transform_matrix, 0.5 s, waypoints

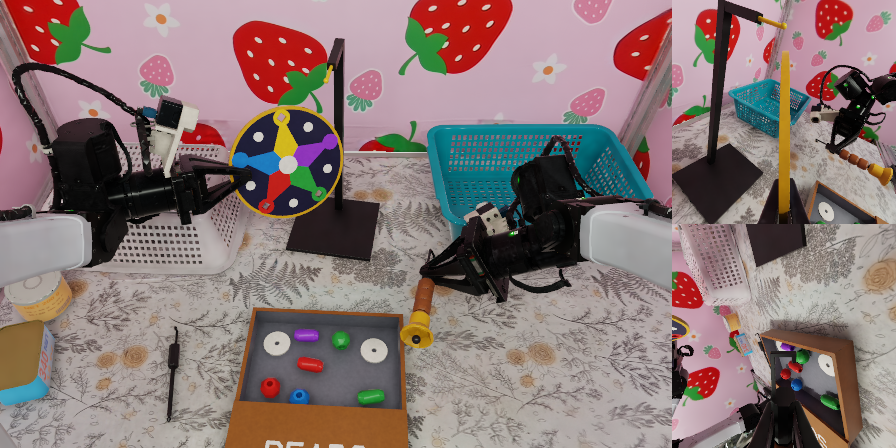R 335 -129 137, 18 79 -59, -29 -53 -80, 14. L 412 132 246, 35 -93 -7, -88 -36 31, 5. Camera -119 0 714, 69 1 -73, 1 -100 0
right matrix: 0.940 -0.290 0.177 0.335 -0.312 -0.530 0.789 -0.129 -0.135 -0.797 -0.589 0.137; gripper: 0.014
left matrix: 0.317 -0.880 0.353 0.412 0.051 -0.356 -0.933 0.132 0.947 0.314 -0.068 0.246; gripper: 0.005

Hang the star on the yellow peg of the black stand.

right matrix: 0.940 -0.291 0.177 0.335 -0.312 -0.530 0.789 -0.129 -0.136 -0.797 -0.589 0.137; gripper: 0.000
left matrix: 0.020 -0.994 0.103 0.436 -0.038 -0.104 -0.994 0.088 0.999 0.016 -0.040 0.275; gripper: 0.000
